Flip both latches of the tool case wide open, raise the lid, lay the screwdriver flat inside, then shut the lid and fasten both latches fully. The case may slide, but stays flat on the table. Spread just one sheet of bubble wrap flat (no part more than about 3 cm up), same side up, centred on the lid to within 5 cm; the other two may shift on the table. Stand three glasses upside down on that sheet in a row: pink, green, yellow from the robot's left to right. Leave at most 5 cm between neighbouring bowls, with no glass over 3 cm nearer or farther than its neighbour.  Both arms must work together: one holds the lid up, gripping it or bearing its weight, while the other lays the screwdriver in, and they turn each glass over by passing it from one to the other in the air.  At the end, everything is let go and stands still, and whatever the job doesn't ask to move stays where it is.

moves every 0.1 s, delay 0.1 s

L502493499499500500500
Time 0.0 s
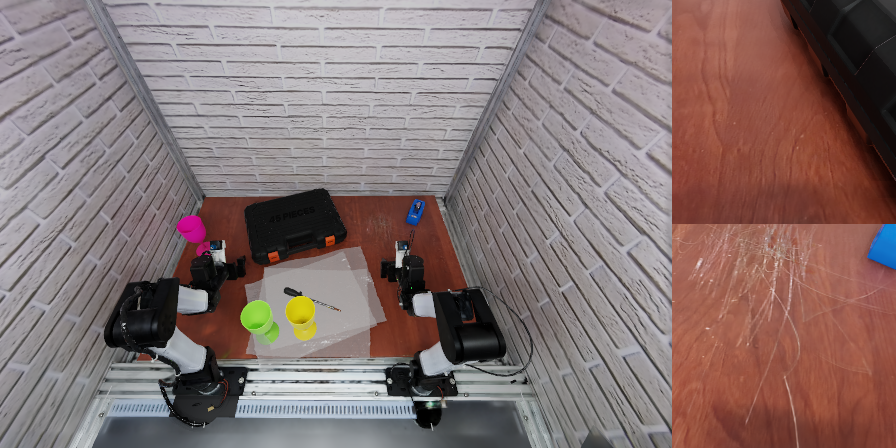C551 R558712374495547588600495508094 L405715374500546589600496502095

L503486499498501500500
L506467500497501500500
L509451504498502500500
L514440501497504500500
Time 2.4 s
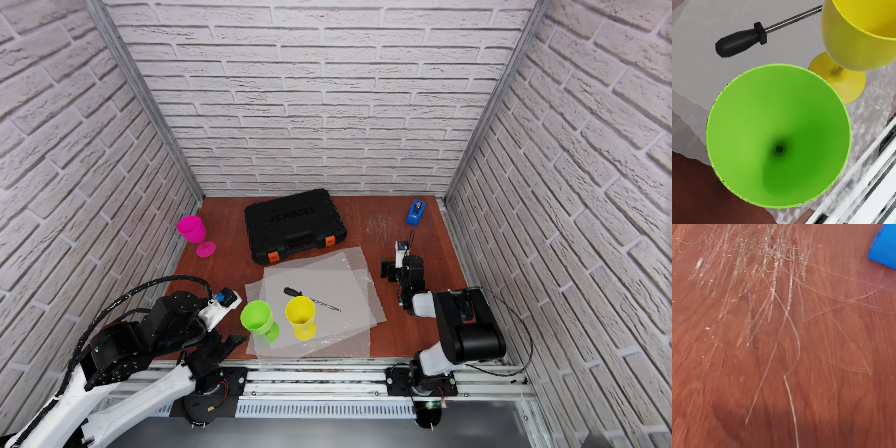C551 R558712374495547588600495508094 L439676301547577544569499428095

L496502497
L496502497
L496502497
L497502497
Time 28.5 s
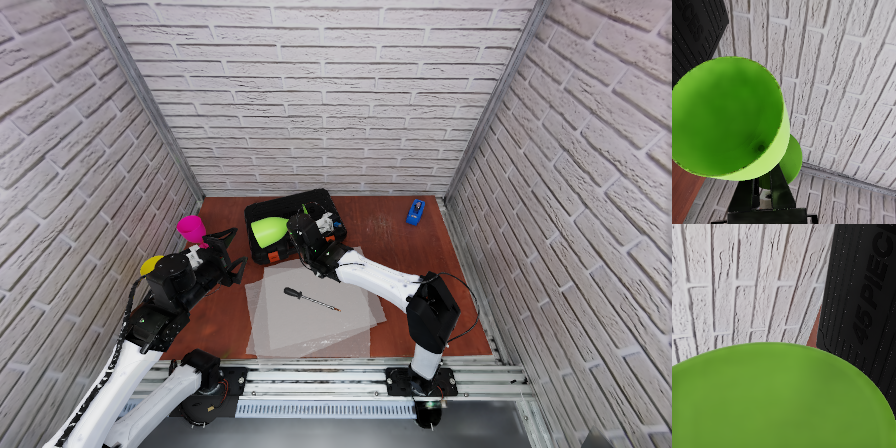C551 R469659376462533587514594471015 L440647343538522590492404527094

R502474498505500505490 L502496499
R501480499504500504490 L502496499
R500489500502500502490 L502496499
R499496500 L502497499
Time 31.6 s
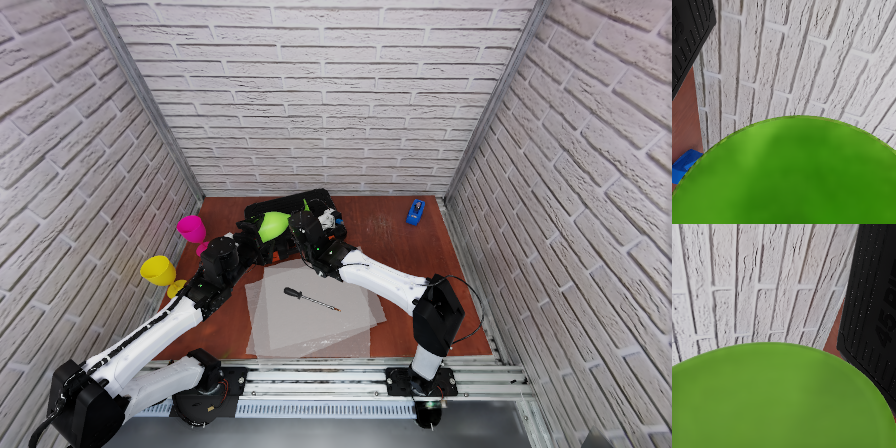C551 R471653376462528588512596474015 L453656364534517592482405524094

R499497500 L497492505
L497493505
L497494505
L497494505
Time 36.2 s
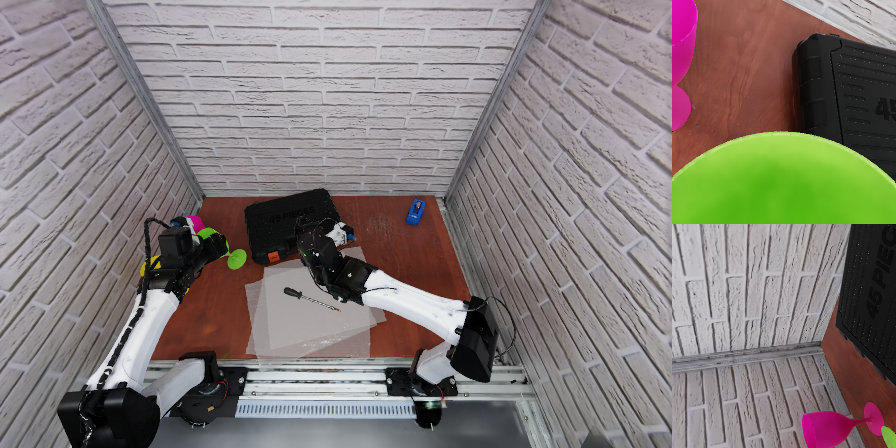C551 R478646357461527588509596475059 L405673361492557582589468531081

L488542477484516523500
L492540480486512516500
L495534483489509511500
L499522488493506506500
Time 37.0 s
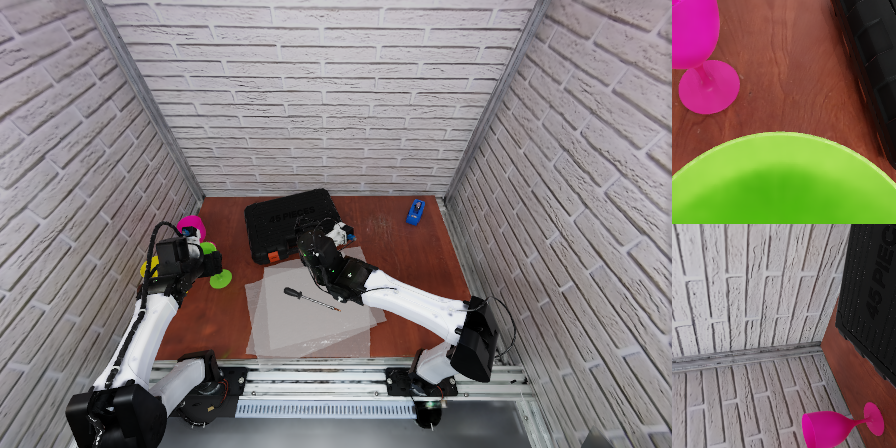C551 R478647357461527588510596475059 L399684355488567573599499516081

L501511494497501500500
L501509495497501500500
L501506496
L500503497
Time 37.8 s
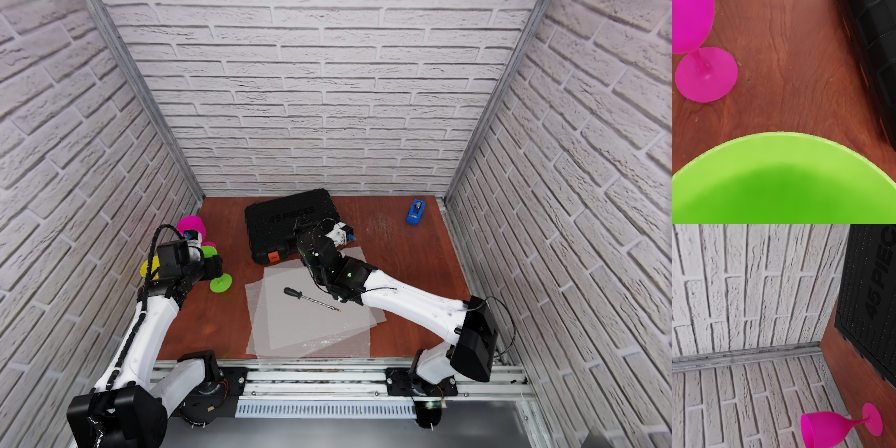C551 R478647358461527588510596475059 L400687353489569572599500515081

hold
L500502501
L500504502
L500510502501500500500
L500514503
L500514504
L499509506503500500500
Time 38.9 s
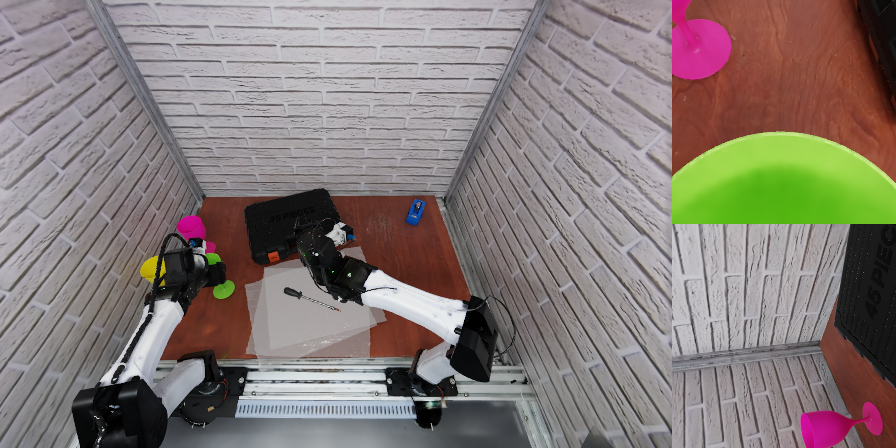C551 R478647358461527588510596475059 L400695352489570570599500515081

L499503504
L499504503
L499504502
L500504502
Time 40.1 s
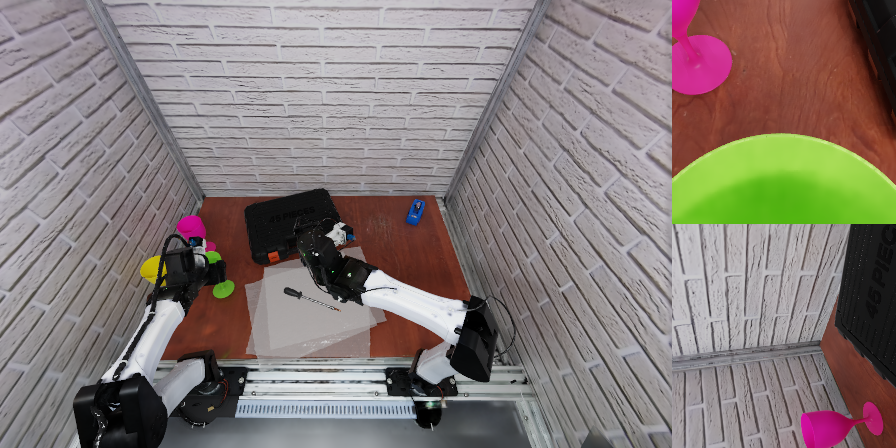C551 R478647358461527588510596475059 L400695354489568573599500515081

L501504497
L501504497
L501504497
L500504497
L500504497
L500504497
L500504497
L500504497
L500504497
L501504497
L501504497
L500503498
L500503498
R501504502501498493510 L500503498499499499514
R503508504501496485510 L500502498498499499514
R509515508502491472506 L500497498500499499509
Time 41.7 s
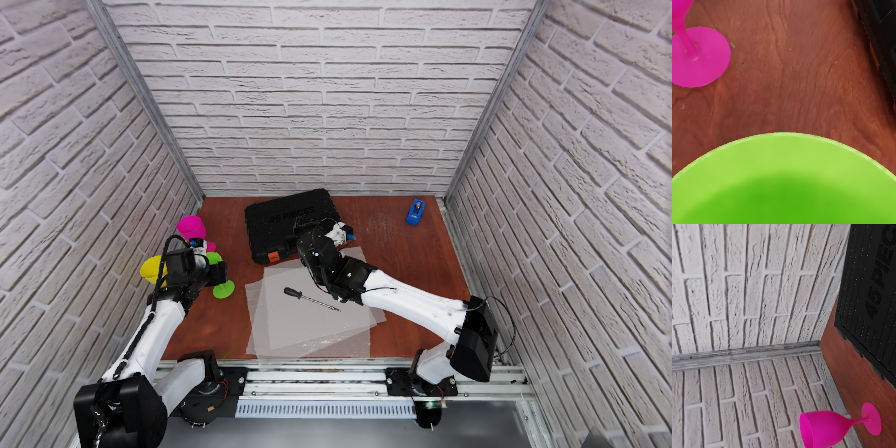C551 R478647358460527588512596476066 L400698352490571570599500515090

R515521513503488461500 L499481504505499500500
R524526513503483452500 L501468495507499501500
R528532511503479447500 L502457486508500501500
R532539507501475444500 L503447477508499501500
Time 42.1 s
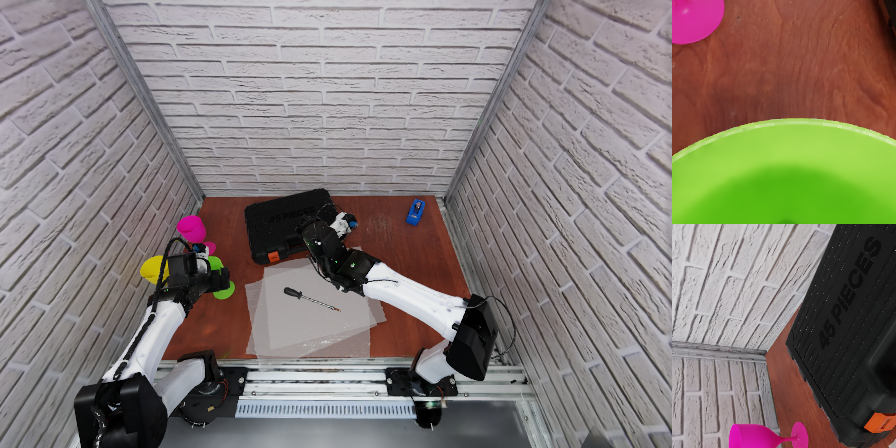C551 R483653363464538585546587482068 L401700347490575565599500515094

R534543503500472444500 L504444473507498500500
R535549500498469446500 L506445475502496498500
R536555499496467447500 L507448478498492496500
R534568499494466450500 L523445498494487494500
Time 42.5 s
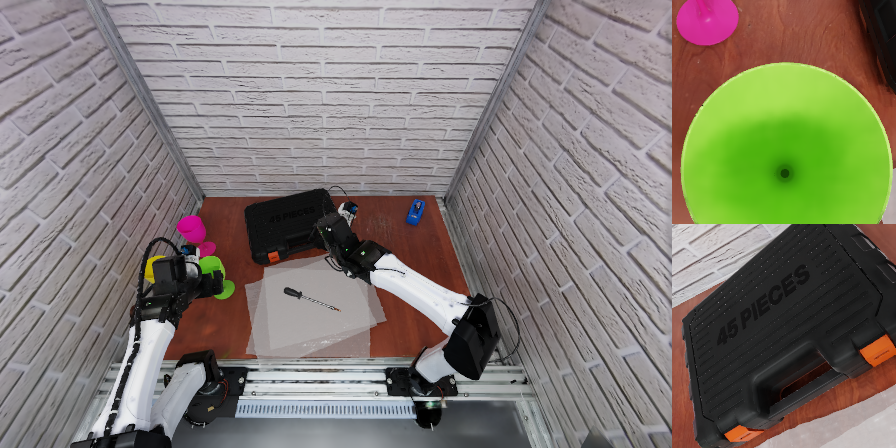C551 R494664367469554578586552498068 L402686338489573567599500516094

R530578501492466453500 L537446514490483493500
R520582505491470462500 L554464530492482494500
R512580508491475470500 L558482536496479496500
R503563510494482482500 L558507532502480498500
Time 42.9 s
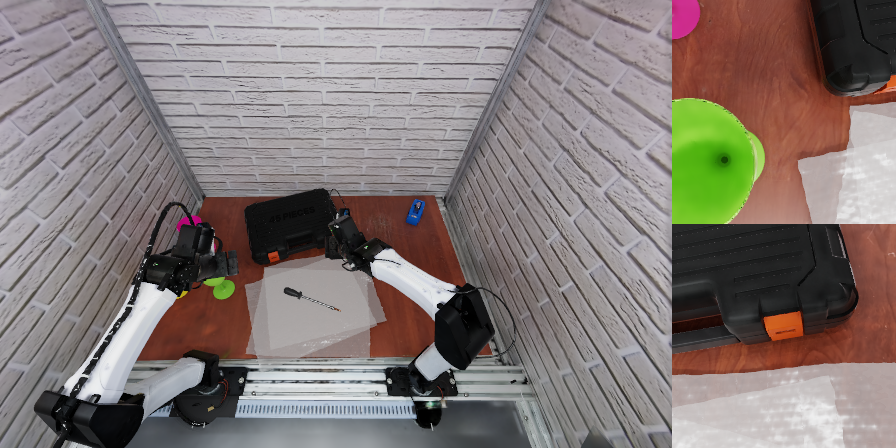C551 R504687370477572565597511522068 L419675344490584554598499519094

R497547512497487490500 L556513532509482499500
R495527509500492496500 L548519529513485498500
R496515507501496499500 L546522529515488497500
R498507502 L537524524515489496500
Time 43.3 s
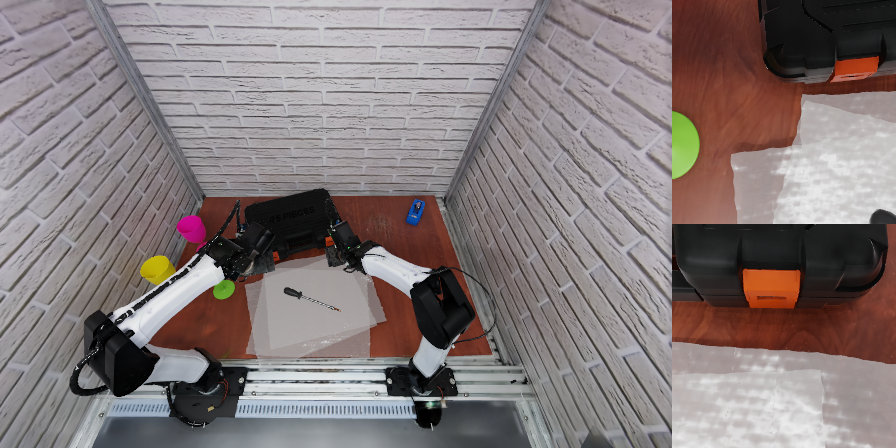C551 R505702373479578558594500534068 L438686349481586548596506527094

R500504500 L533525521514491496500
R502505498 L529524517514493496500
R502506497 L527522515513494495500
R503506497 L522515513512496495500
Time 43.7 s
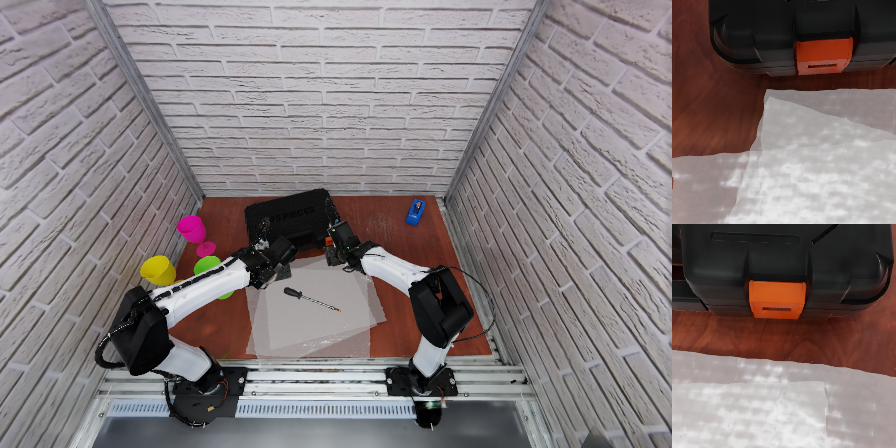C551 R504702374478577560594500535068 L446700351477584550595508531094

R503507497 L518508513511496495500
R503506497 L514497513510497495500
R501503498 L511492513509497496500
L509490512509497496500
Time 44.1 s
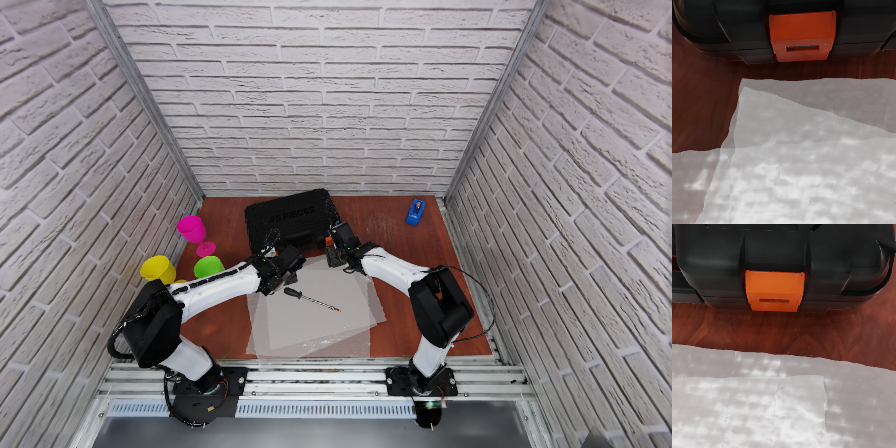C551 R504703374478578559594500535068 L449706351477582552594507532094

L507490511508498497500
L507490510507498497500
L507491509507498497500
L506492508506498497500
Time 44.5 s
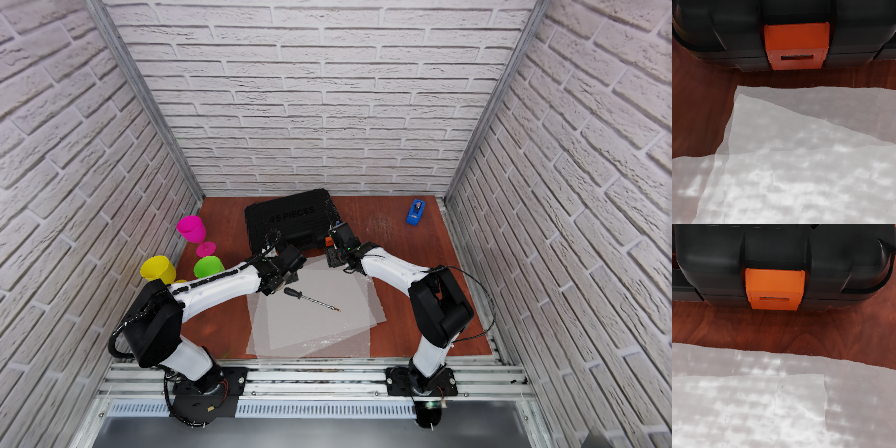C551 R504703374478578559594500535068 L450705352477581554594505533094

L505493506504499497500
L503494504503499498500
L502496503
L502496502
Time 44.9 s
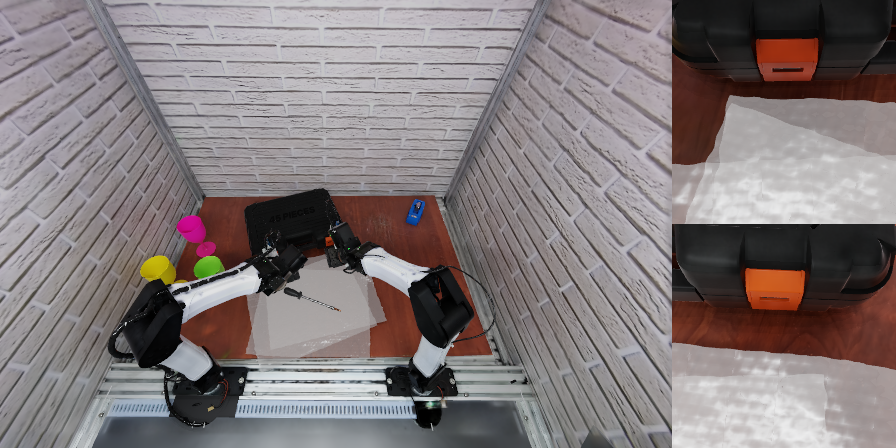C551 R504703374478578559594500535068 L451704354477579556594502535094

L502497501
L502497501
L501498500
hold
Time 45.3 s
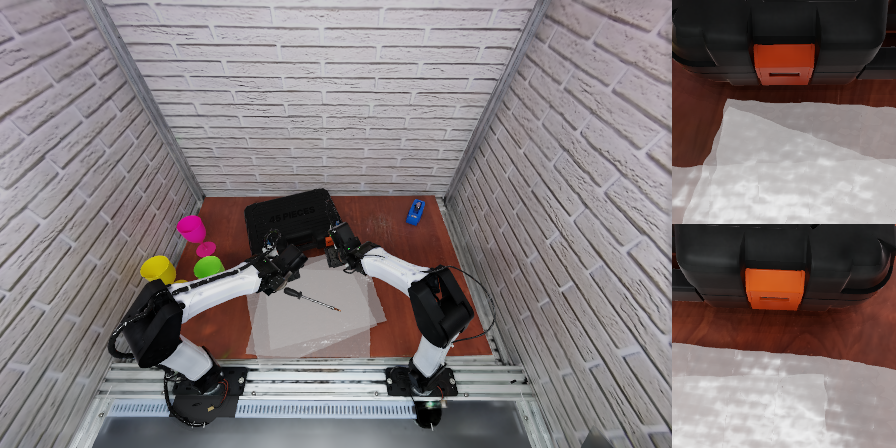C551 R504703374478578559594500535068 L451703354478579557594501535094

hold
hold
R499508502496500498500 L499505503496502499476
R498517505493500497500 L499511507493503499476
R494526513488500495500 L496520516488503497487
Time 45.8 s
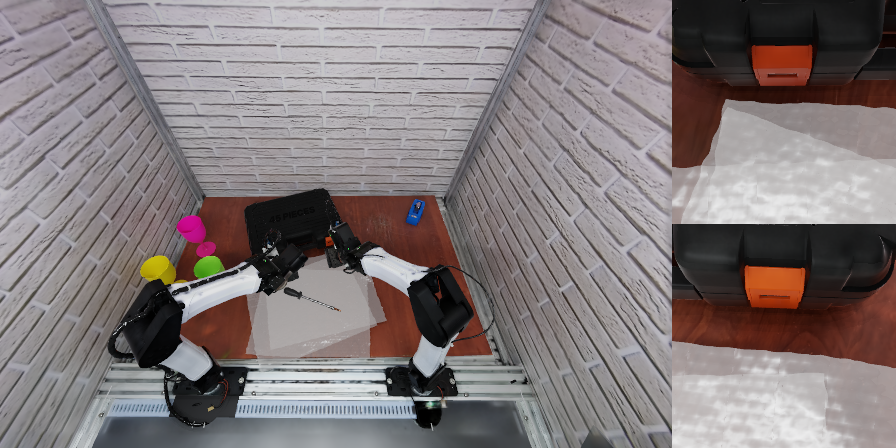C551 R504705374479579557594499535068 L452703354478579557594501534077

R491528519485500495500 L493528524484503496500
R488524525485500495500 L491531528482503494500
R488522525485500495500 L493530528482504493500
R489515522488500496500 L496523525486505493500
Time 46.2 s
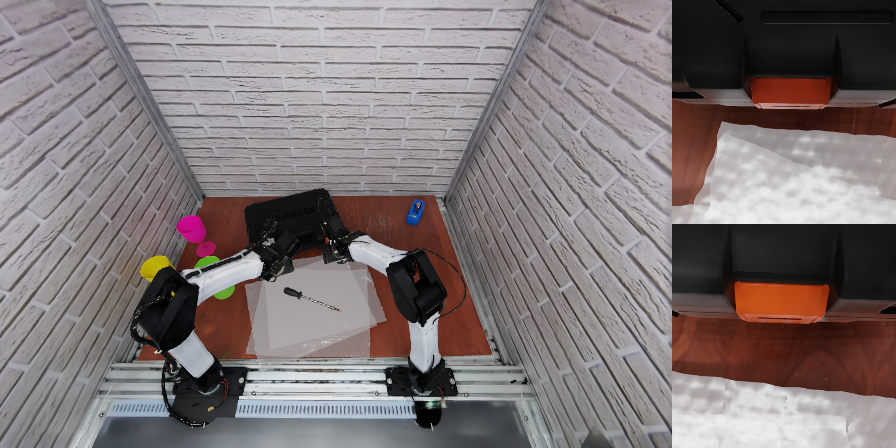C551 R500714382484587547594499534068 L448710363479586546593503537070

R491510519490500497500 L497518521489505495500
R495505514493500498500 L497512516493505497500
R497501513496500499500 L497509514495504498500
R498500511497499499500 L495507513496503498500
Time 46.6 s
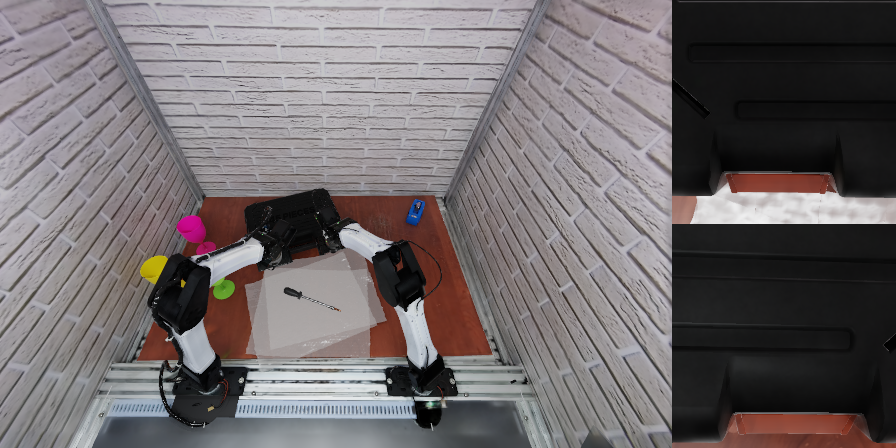C551 R496718390486590540594499534068 L446714371484590540594502535070

R497500512 L495507514496502499500
R496499514 L494506514496502499500
R496499514 L494506513496502499500
R497498511499499499500 L495506508496502499500
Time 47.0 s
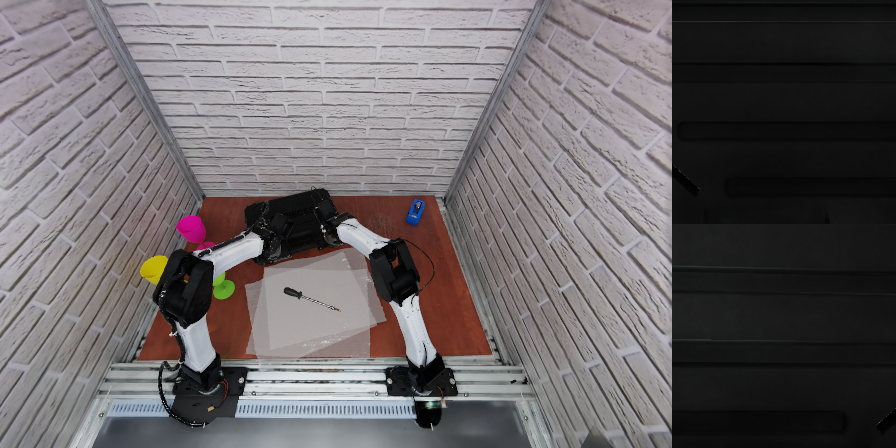C551 R495717394486591539594500533068 L445713376484591539594501535070

R497496510 L495505506497502499500
R498495510 L495505506
R498494510503499501500 L495505506
R498494510504499501500 L495505506
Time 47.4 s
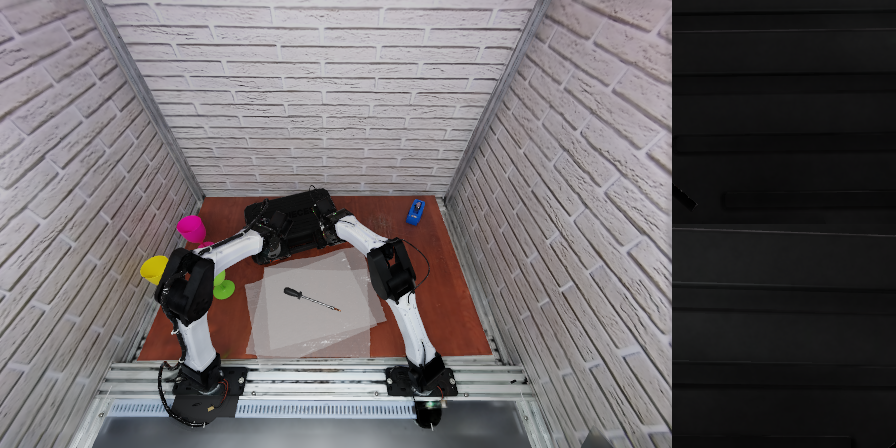C551 R494717394487592536594500534068 L445713376485592537594501534070

R498495510504499501500 L495505506
R498495510504500501500 L495505506
R498495510504500501500 L496504506
R498495510504500501500 L497501507
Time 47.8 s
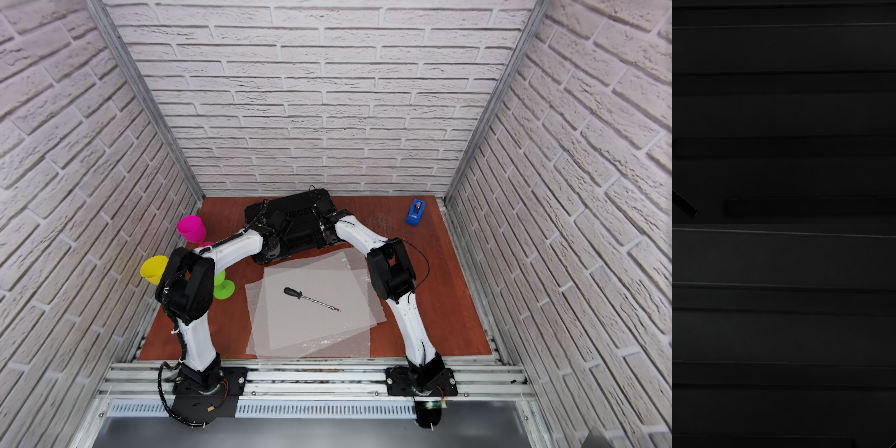C551 R494717394487592536594500534068 L444714376486592535594501533070

R498495510504500501500 L498499507
R498495510504500502500 L498499507
R498495509503500502500 L498499507
R498495508503500501500 L499499506
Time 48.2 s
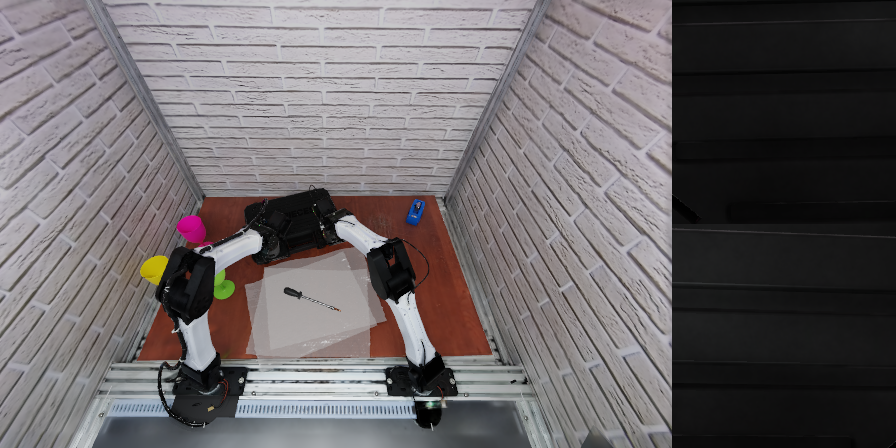C551 R494717395487592536594500534068 L444715376486593535594502533070

R498495508503500501500 L499499506
R498496506503500501500 L500498504
R499496504 L500498503
R499497503 L500498502
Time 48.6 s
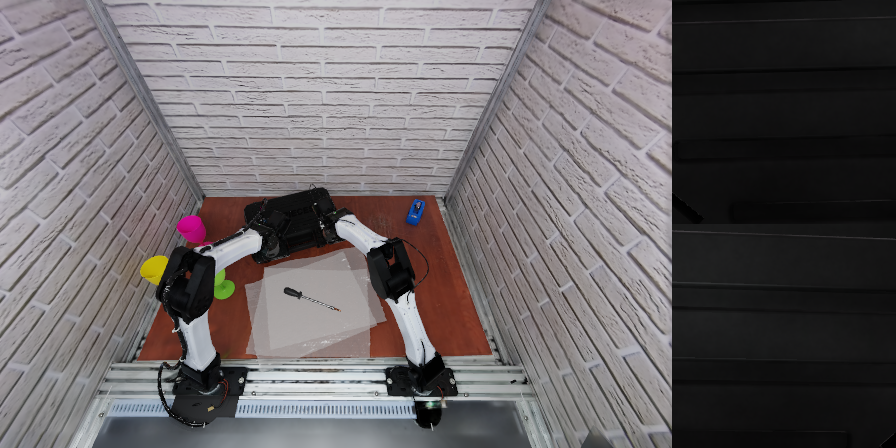C551 R494717396486592537594500535068 L443715377486592536594501533070

R499497502 L501498502
R499498502
R499498501
R499498501
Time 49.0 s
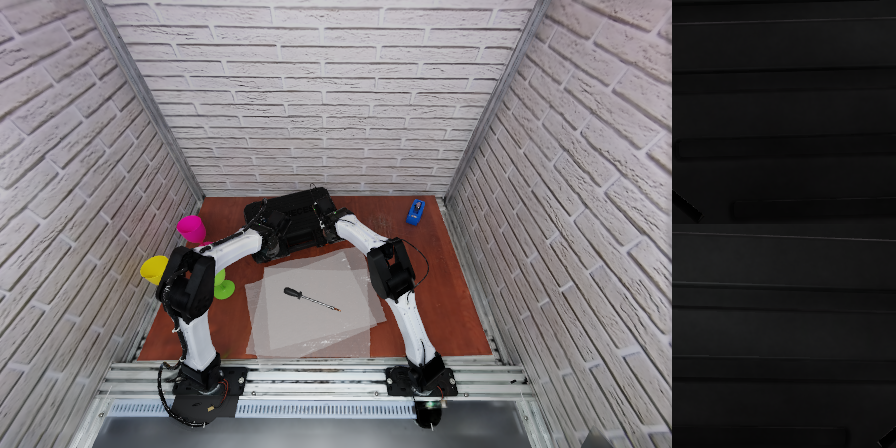C551 R494717397486591538594500535068 L443715378486592536594501533070

R499498500500500500465 L501499500501500500464
R500499500500500500465 L501499499500500500464
R499499499500500501480 L501499499500500500481
R495499497499500502494 L502500497499500499494
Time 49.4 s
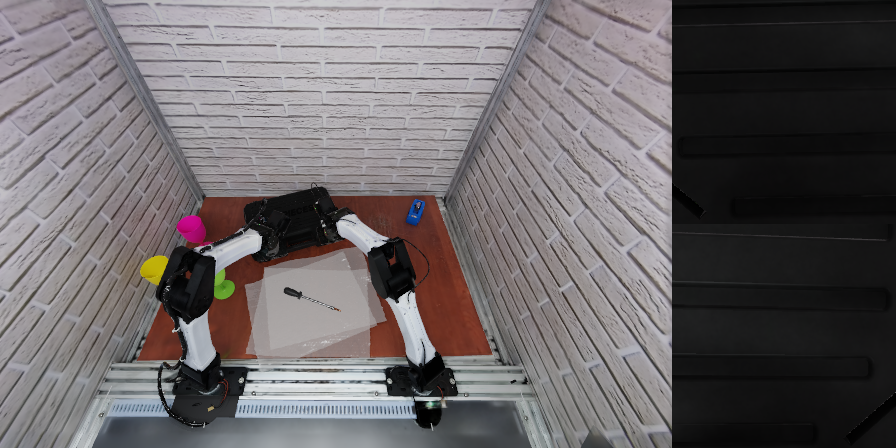C551 R495717398487591539594498534040 L443715378485591538594501534040

R494499496499499502494 L502500497499500499494
R495499497499500502494 L502500497499500499494
R496499497499500502504 L502500497499500499504
R496499498 L502500498
R496496499501500502500 L501499499500500499500
R496494501 L501498500501500499500
R495491502506500504500 L501496500505499501500
R494487503510500506500 L502494501509499502500
R495486502516500508500 L501493500515499504500
R495485501520500509500 L501492500520498505500
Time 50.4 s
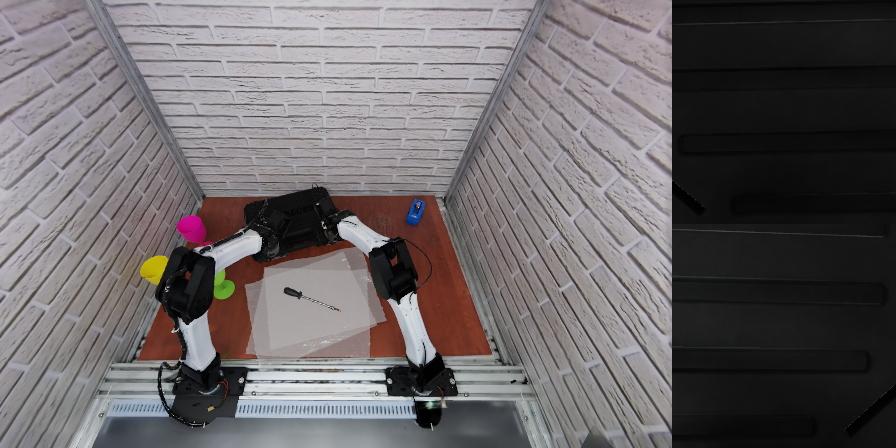C551 R495717398486589543594499534040 L443715378484590540594501534040

R495485501522500509500 L501492500523498506500
R495485501522500509500 L501492500523498506500
R495485500524500509500 L501492500525498507500
R496485499526500510500 L501492499527498508500
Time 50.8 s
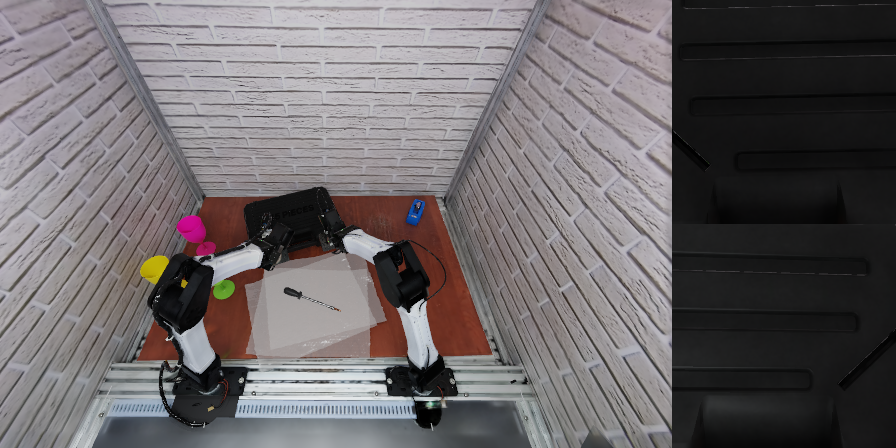C551 R496717397480578559594499534040 L444715377479581555594502534040

R496487498527500510500 L501492499529498508500
R497488496528500510500 L501493498530499509500
R497490495528500510500 L502494498530499509500
R498492493527500510500 L502495497529500509500
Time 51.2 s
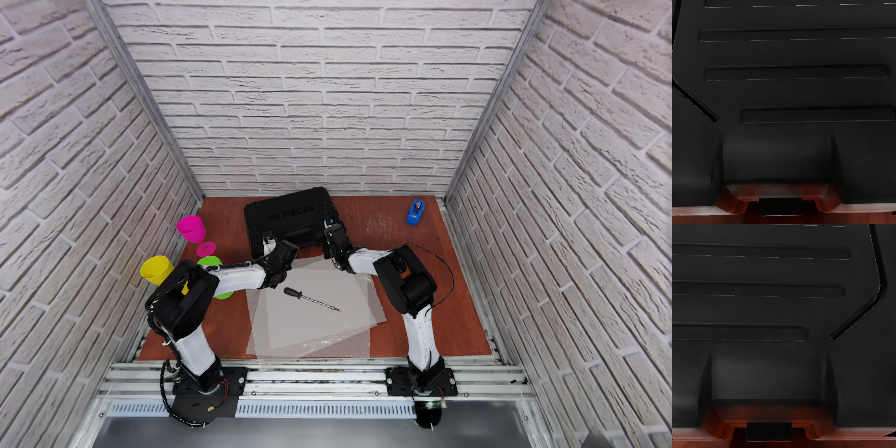C551 R496718395473559576594500534040 L444716375472562573594501534040

R500495493525501508500 L503497498527501509500
R502497493523502507500 L504499500524502508500
R506498495516504504500 L507500507517505506500
R510499496510507502500 L511500513511509504500
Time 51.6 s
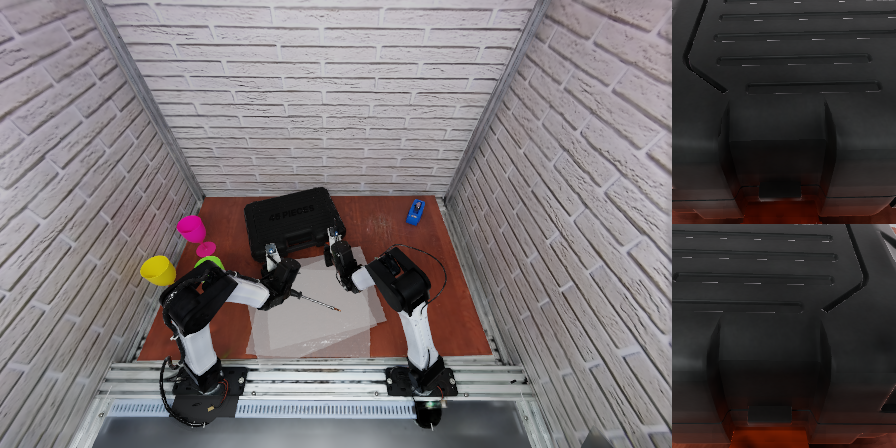C551 R497719394469538587594501534040 L445717374468540586594501534040

R514498498505510500500 L516499520505512502500
R517499498503511499500 L518499523502514501500
R518499499502512499500 L519499526501516501500
R520499500501513499500 L522499528500517500500
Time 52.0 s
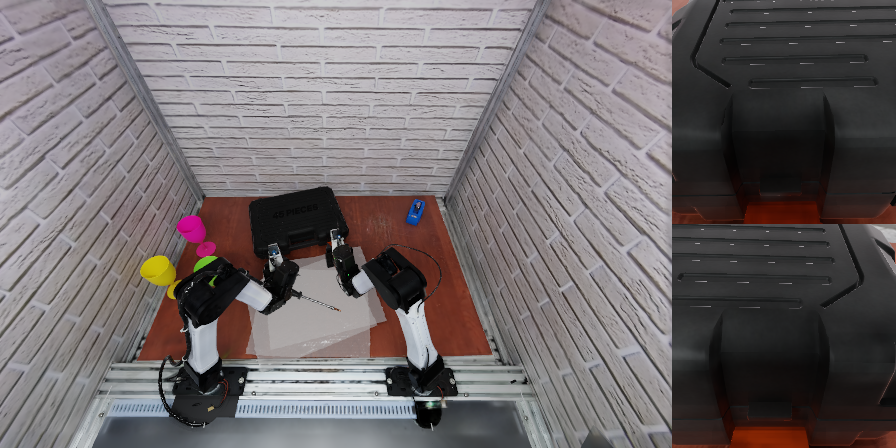C551 R500719394473533591596501528040 L446717377472533590596502529041

R521499500501514499500 L524499530500517500500
R522498500501514499500 L525499530499517500500
R522499500501514498500 L525500529499518500500
R500500500500500500500 L500500500500500500500
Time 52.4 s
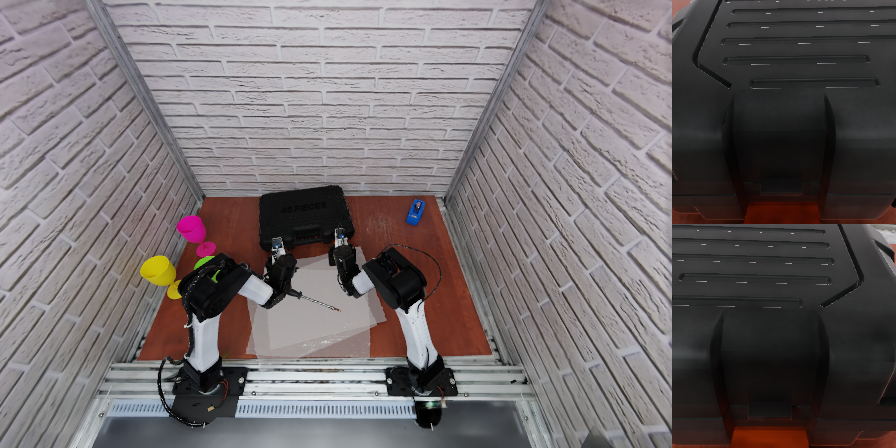C551 R504719395482532593598501519040 L449717383479533592598502521041

R500500500 L500500500
R498500499 L496501492
L494501493
R500499498500500499500 L496501493500500500500
R501499497501501499500 L497500493500502500500
R504499495501503499500 L499501494500505500500
R505499493501504498500 L501501495500507499500
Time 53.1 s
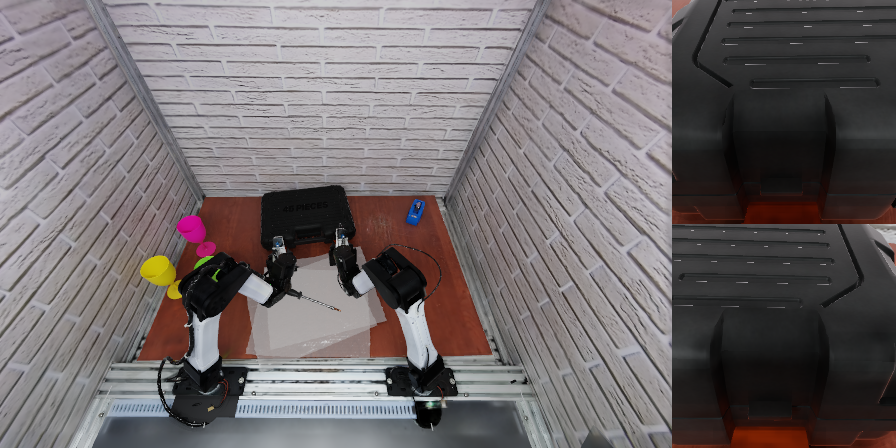C551 R505719396483532593598501517040 L450717385481534592598502519041

R509500493501506498500 L505502499500509499500
R513500494500508498500 L509502503500511500500
R516500495500510498500 L511502508499512500500
R519500496500512498500 L514502512499514500500
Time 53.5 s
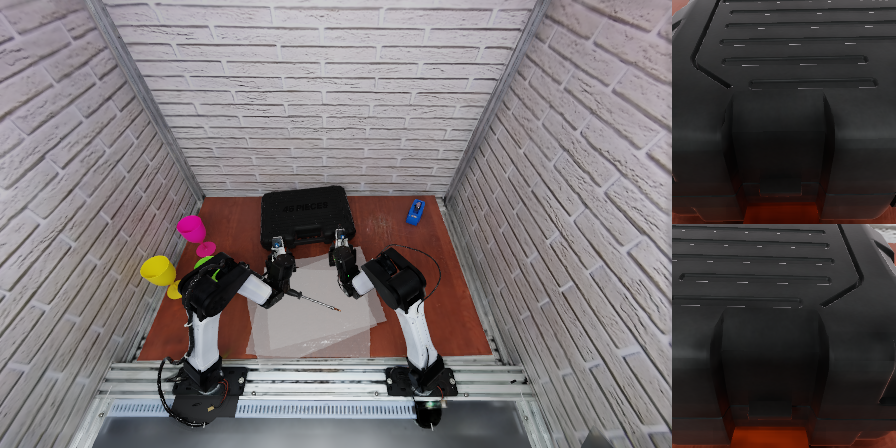C551 R505719395484532594599501516040 L450717385483533593599501517040

R521501498500513498500 L516502516499514500500
R522501500500513498500 L518503519499514500500
R521501502500513498500 L518503520500514500500
R519501503499512498500 L516503520500512500500
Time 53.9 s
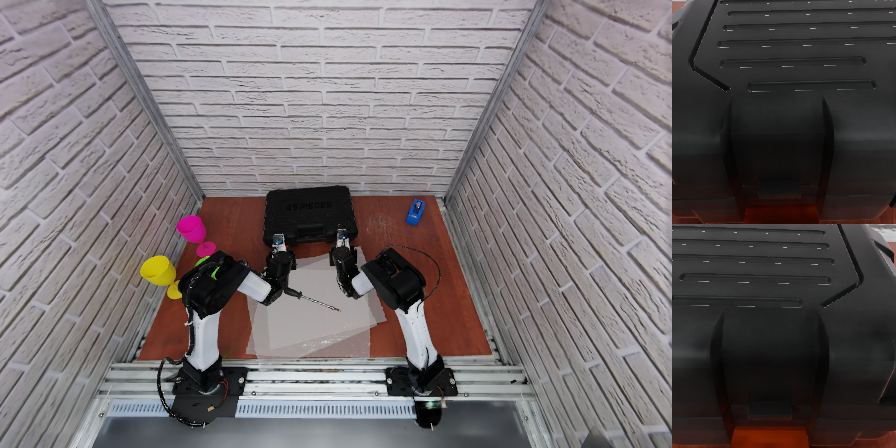C551 R507719395490531594599501511040 L451717388490533594599501511040

R515501505499509498500 L513503517500510500500
R512501507499507498500 L510503516499508500500
R510501508499506498500 L509503515499507499500
R509501509499505498500 L507503514499506499500
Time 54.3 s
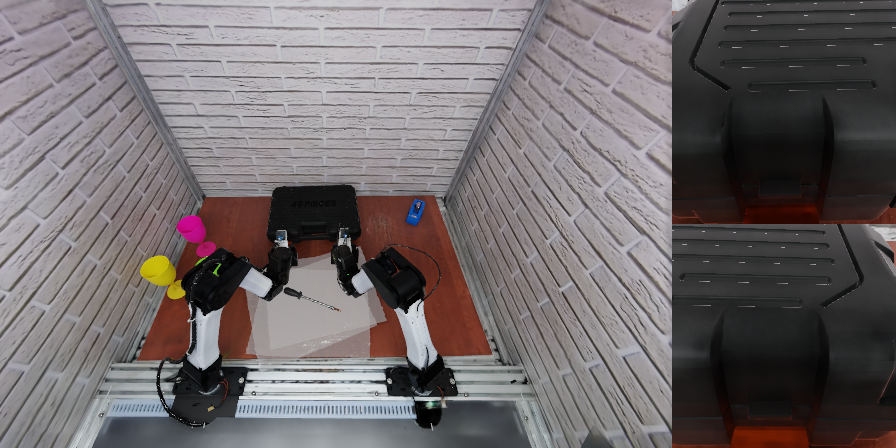C551 R509719397494531595600501506040 L453717393494533594600501506040

R508500508500505498500 L507503512499506499500
R507499507500504498500 L506502510500505499500
R506499505500504498500 L506502507500504499500
R506500503500503498500 L505502505500504499500
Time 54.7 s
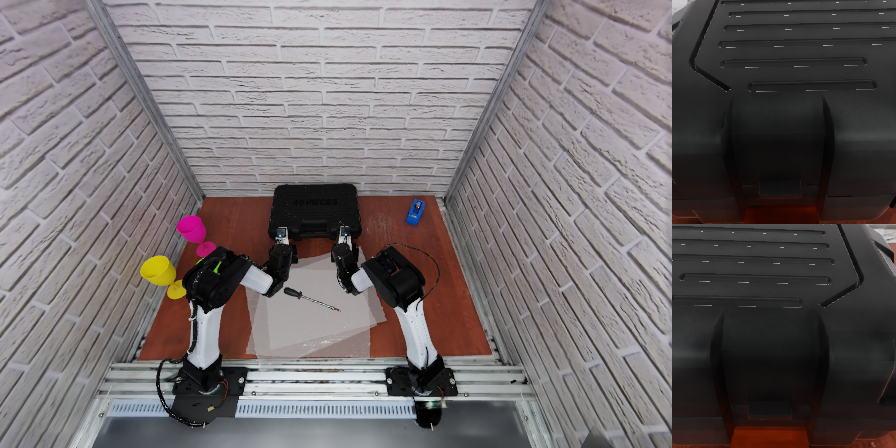C551 R509719399496531595600501504040 L454717395495533594600501504040

R505500503500503498500 L505502505500504499500
R505500503500503498500 L505502505500504499500
R505500503500503498500 L505502505500504499500
R505500503500503498500 L505502505500504499500
R504499502500503498500 L506502505500504499500
R504500502500503498500 L505502505500504499500
R503500501499502498516 L503501502500503499517
R502499500499501499516 L500501499499501499517
R501501494493499498512 L497501491494500500511
